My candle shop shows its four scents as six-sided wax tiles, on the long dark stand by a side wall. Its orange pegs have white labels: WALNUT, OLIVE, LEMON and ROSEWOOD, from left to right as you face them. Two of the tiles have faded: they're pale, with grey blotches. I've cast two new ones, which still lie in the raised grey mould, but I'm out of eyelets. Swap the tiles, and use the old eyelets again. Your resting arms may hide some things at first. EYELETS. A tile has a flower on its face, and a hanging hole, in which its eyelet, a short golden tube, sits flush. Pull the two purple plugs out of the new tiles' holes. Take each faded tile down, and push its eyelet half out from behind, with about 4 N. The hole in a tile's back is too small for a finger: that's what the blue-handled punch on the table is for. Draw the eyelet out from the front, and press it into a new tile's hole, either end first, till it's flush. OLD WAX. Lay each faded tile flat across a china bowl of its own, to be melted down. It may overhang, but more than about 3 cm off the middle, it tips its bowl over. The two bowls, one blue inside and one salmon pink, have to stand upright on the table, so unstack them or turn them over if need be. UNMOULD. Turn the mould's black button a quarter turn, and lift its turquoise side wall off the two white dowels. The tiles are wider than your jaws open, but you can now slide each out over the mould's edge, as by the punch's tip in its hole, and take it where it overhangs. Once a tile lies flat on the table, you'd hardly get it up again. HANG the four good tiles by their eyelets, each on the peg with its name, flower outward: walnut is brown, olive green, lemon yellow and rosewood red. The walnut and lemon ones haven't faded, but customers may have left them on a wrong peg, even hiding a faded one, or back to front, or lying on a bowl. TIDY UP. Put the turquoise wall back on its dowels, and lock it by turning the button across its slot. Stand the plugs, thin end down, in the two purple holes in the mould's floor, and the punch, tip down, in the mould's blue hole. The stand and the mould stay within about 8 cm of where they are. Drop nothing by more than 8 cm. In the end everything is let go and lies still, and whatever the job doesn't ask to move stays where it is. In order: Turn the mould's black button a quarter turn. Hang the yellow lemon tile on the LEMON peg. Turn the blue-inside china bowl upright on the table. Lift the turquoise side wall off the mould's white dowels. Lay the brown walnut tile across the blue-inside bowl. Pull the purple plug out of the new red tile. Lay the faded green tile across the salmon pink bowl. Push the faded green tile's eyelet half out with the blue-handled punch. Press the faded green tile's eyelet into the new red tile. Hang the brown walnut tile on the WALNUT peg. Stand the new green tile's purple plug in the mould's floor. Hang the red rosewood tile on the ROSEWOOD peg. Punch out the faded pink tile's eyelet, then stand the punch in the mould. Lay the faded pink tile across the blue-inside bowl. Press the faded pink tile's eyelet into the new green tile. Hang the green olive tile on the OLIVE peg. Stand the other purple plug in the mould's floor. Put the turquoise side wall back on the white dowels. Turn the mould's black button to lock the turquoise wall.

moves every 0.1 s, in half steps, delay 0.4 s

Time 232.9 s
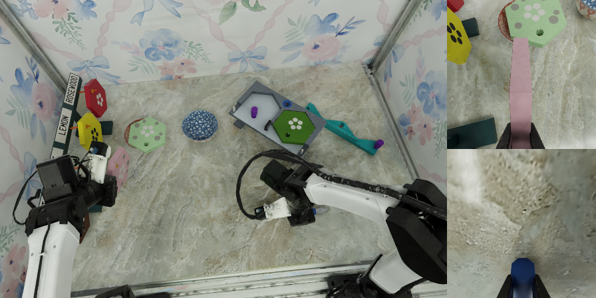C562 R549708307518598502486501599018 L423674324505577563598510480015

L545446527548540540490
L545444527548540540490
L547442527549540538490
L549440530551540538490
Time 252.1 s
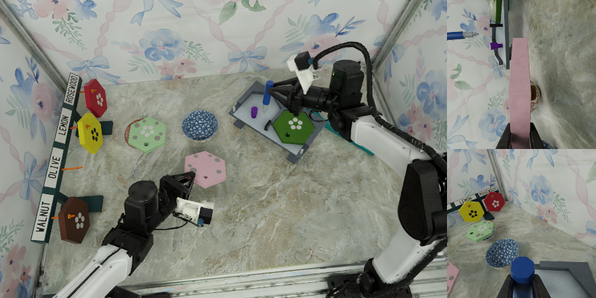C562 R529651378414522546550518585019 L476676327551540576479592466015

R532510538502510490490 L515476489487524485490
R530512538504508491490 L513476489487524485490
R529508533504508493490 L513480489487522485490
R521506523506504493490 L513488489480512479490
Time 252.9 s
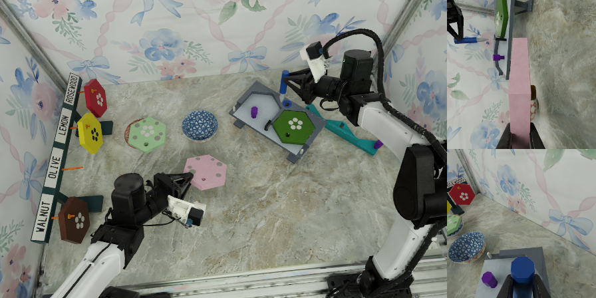C562 R541657392423531556562514577019 L475674324564540566484590460015

R505512505 L504494501471490475490
R503516503 L504494501471490475490
R500512500 L504494501478494480490
R498504500504496499490 L504494501459484464490
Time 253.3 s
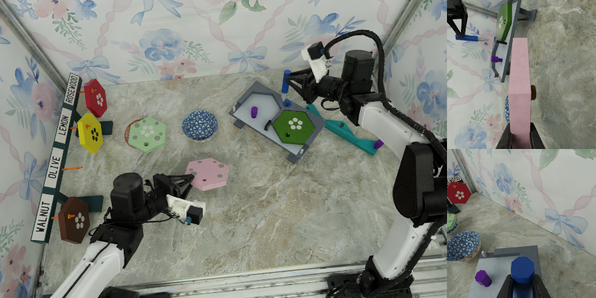C562 R543658393424531558563512577019 L476674323566540563495587450015

R496498499506496499490 L504494501439472445490
R496496499506496499490 L504494501420462428490
R496496499506496499490 L504494501410456420490
R496496499 L503494503407452415490
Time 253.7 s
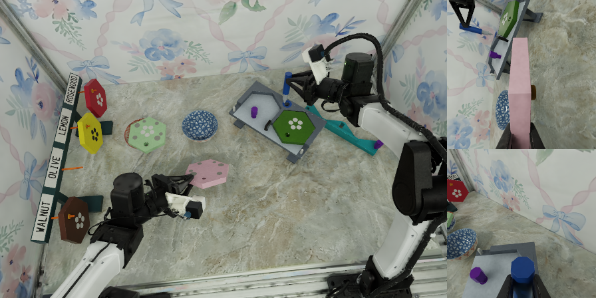C562 R544661394425531558564512576019 L476674323566540563507580441015

R496496499 L503494503405450414490
R497498497 L503492503403450412490
L503492503403450412490
L503492503405450414490
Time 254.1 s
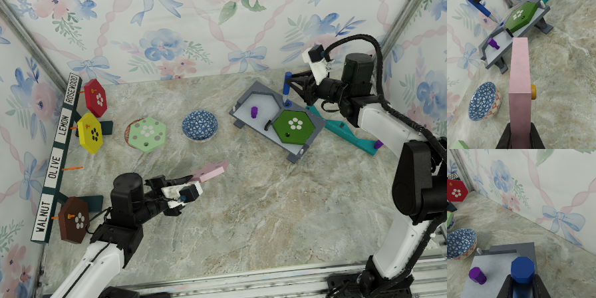C562 R544660394425531558564511576019 L476675323566541563541550424015

L503492505407452415490
L503492505408452417490
L503492505410452418490
L503492505410452418490
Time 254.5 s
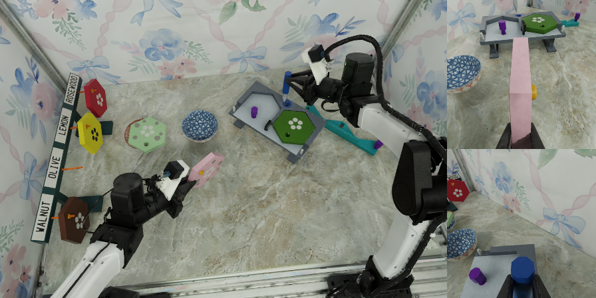C562 R543660394424530558563510577019 L476675323566541563571493430015

L503492505410452418490
L503492505412454418490
L503492505412454420490
L503492505435468442490
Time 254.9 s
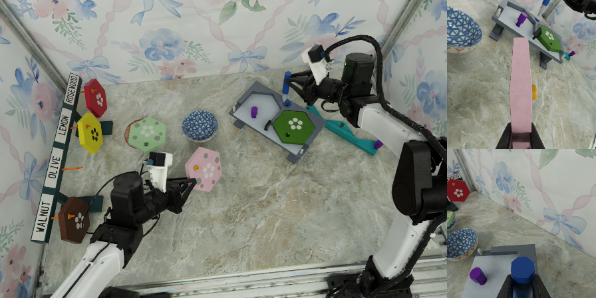C562 R543660393424530558562510578019 L476675323567541562571440463015

L501492506459480464490
L501492506480492481490
L501492506490498489490
L501492506495500495490
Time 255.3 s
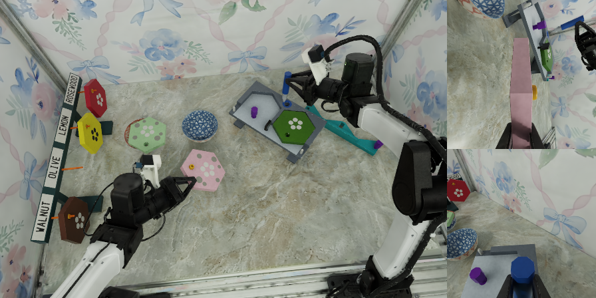C562 R543660393424530558562510578019 L477675322567541562546412509015

L501492506
L501492506
L501494504
hold
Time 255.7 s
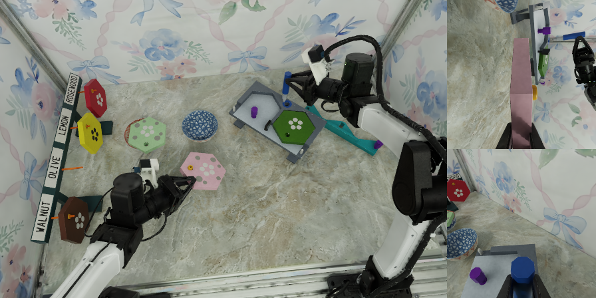C562 R543660393424530558562510578019 L477675322568541561534409523015

L500504498
L500504498
hold
hold
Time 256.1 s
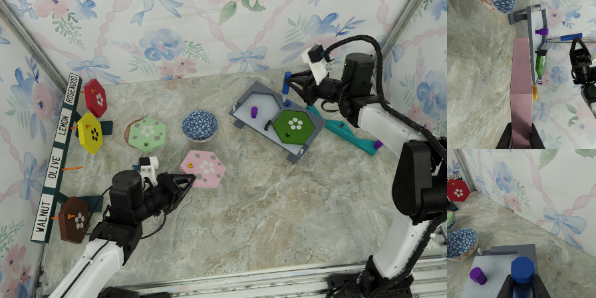C562 R543660393424530558562510578019 L477674323568540561533409523015

hold
R504508501
R507514504
R511518505
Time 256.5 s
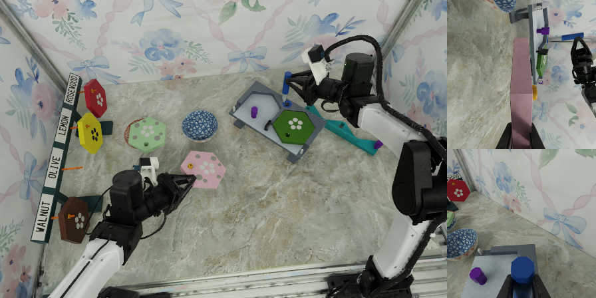C562 R543660393424530558562510578019 L477674323568541560533409524015

R513516505
R512510503
R510506502
R507504504
R507504504504496501490
R503502503
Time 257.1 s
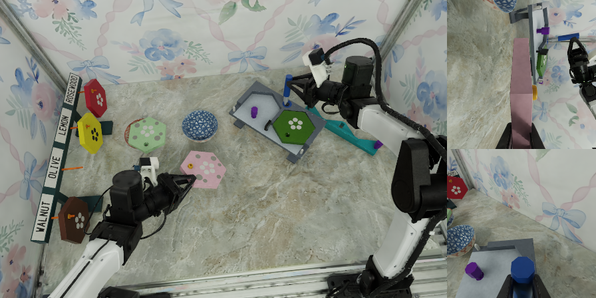C562 R545664394424531558563511577019 L477674323568541560533409524015

hold
R500492500506498499490
R500490500506498499490
R500490500506498499490
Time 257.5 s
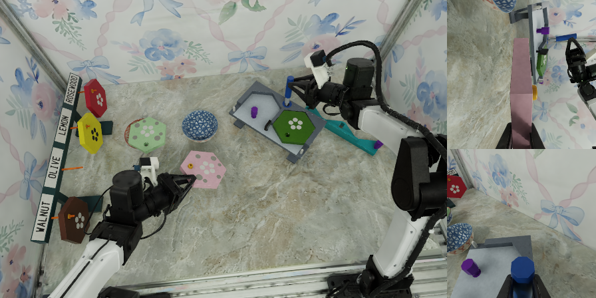C562 R546666394424531557563512577019 L477674323568541560534409524015

R500490500
R500492500
R500494500
R500496500
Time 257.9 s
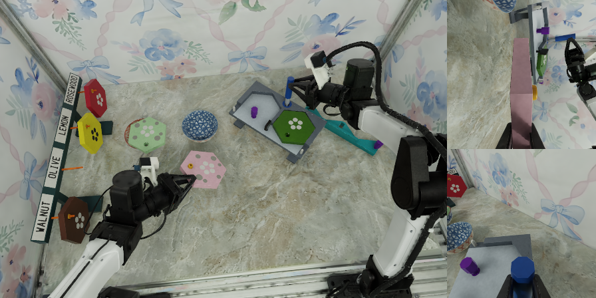C562 R547666394424531557563512577019 L477674323568541560534409524015

hold
hold
hold
R500502500
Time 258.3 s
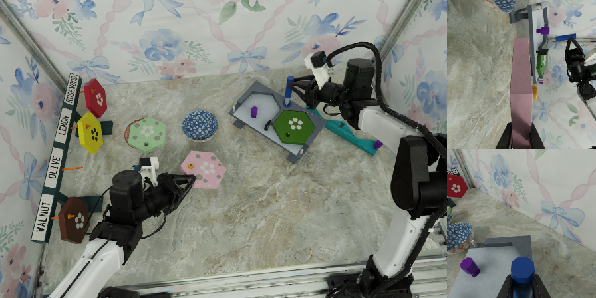C562 R546666394423530557562510578019 L477674323568541560534409524015

R500506500
R500508500
R500512498
R500514498
R500516498
R502522499496500499490
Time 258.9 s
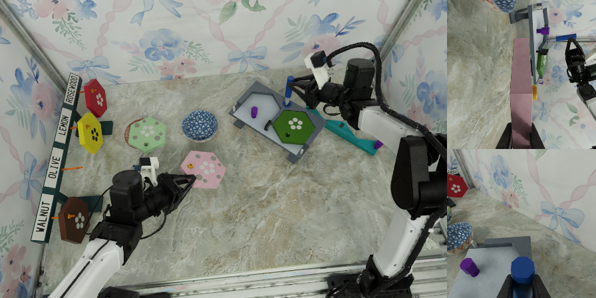C562 R546666394423530557562510578019 L477674323568541561534409524015

R502528499494500499490
R502532499492502498490
R500536498490502500490
R500532502490502498490
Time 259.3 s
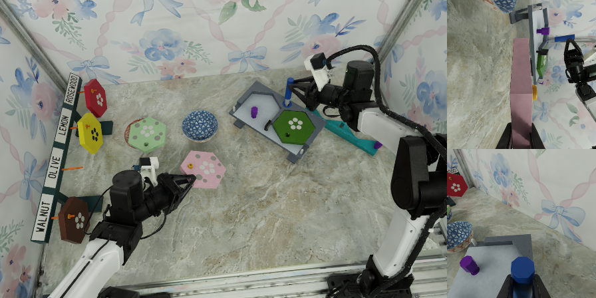C562 R546667394423530557562510578019 L477674323568541561534409524015

R499524506494502499490
R500522508494502499490
R502518511497504497490
R502518509
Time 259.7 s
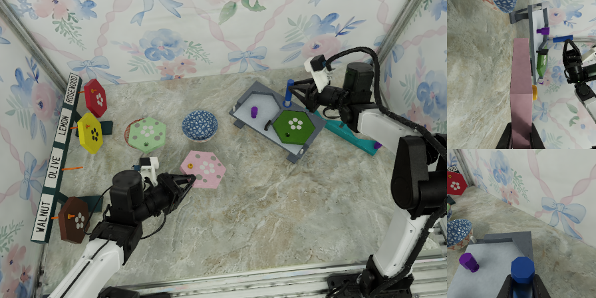C562 R547668393424530557562510578019 L477674323568541561534409524015

R501512506500502500490
R501510502504502501490
R504510501508504502490
R505512497510504502490
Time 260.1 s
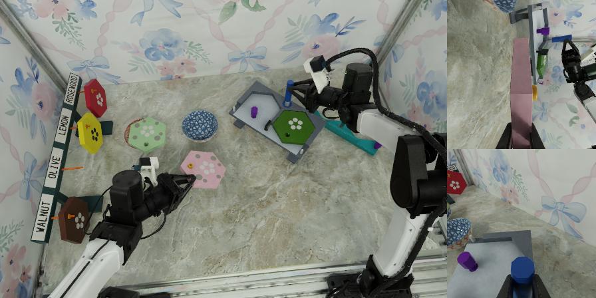C562 R547669394424530557562510578019 L477674323568541561534409524015

R505504497511504505490
R505506495511502507490
R506508493508502508490
R504514493504502507490
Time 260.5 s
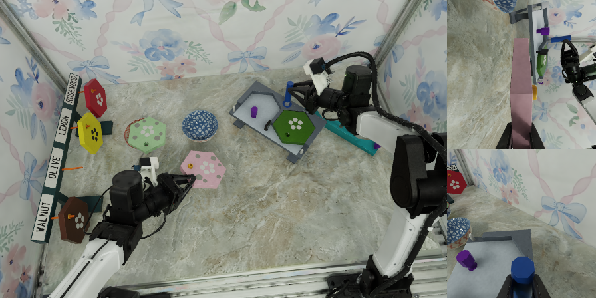C562 R547670393424529558562508578019 L477674323568541561534409524015

R503520495501502506490
R501524494497500505490
R500526498495500505490
R498528500493498504490
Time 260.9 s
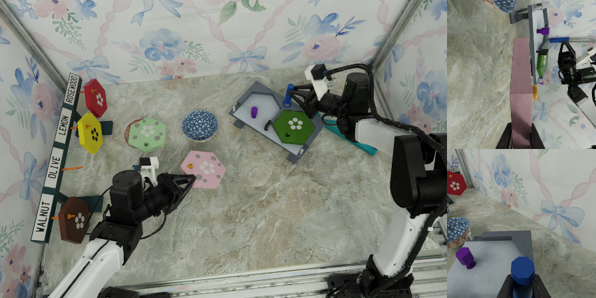C562 R547671392423523560562504578019 L477674323568541561534409524015

R498516501497500503490
R499502504501500502490
R499498504
R499500504
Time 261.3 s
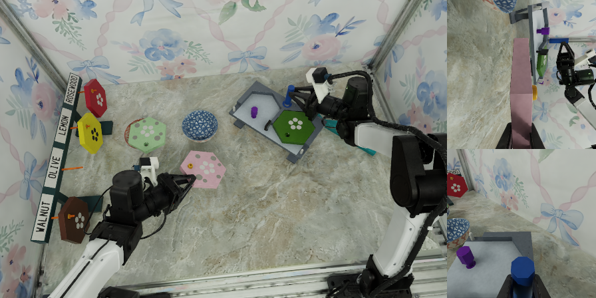C562 R547672391423520560562502579019 L477674323568541561534409524015

R499502504
R499504504
R499504504
R499504504
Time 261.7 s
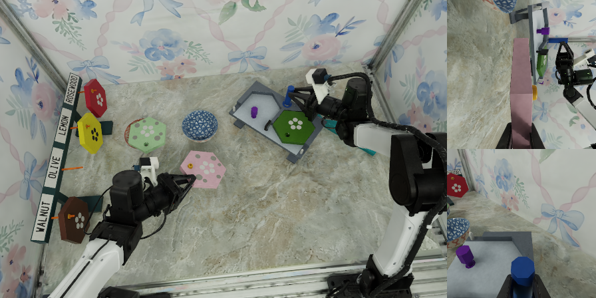C562 R547672391422519560561501579019 L477674323568541561534409524015

R499504504
R499502504
R499502504
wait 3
R500496502
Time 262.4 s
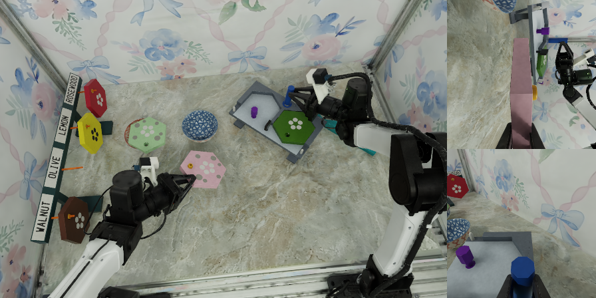C562 R547672391422519560561502579019 L477674323568541561534409524015

R500496502
R501494502
R501496502
R501496502
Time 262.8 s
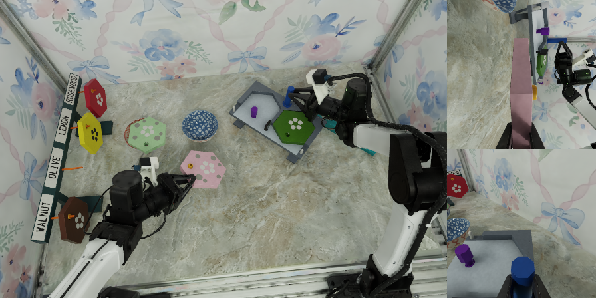C562 R547673391422519560562503579019 L477674323568541561534409524015

R500496502
R500496502
R501496502
R501496502
R500496502
R500496502
R500496502
R500496500
R500498500
R500502498504500501490
R500502498504500501527
R499502498504500501527
R499504498502500500522
R499512494
R499516494
R499516494
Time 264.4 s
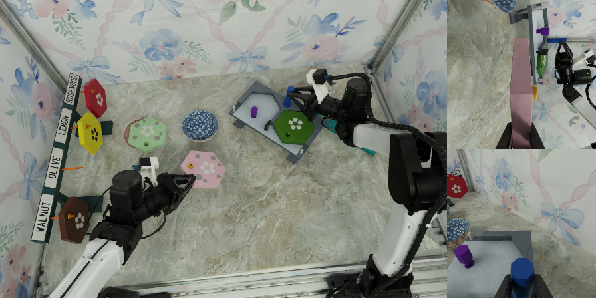C562 R548672392423518561562502579033 L477674323568541561534409524015

R515506481
R532494470
R539482454
R546460445500496500500
R521440429510490502483
R493438416514484503483
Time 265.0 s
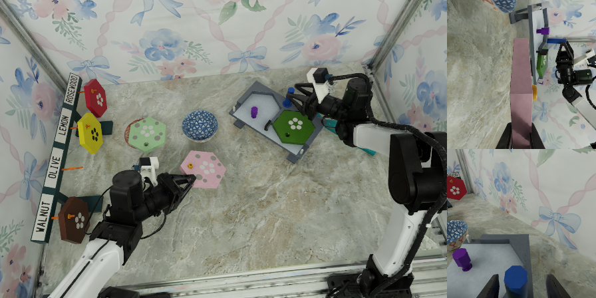C562 R548672392423517561562501578044 L477674323568541561534409524015

R475446406516480504491
R475458431512484503500
R457460437504486501500
R441462437496490499500
